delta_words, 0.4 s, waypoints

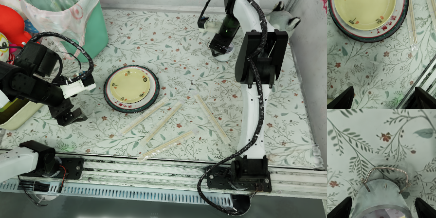R 229 674 610, -4 99 16, 49 -12 86, 90. L -272 584 287, 30 94 16, 49 -1 -87, 91. Camera 717, -1 90 43, 100 1 0

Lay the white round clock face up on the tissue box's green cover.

R left 1 down 6 near 1 tipaway 0 open 1 L right 0 tipaway 0 open 1
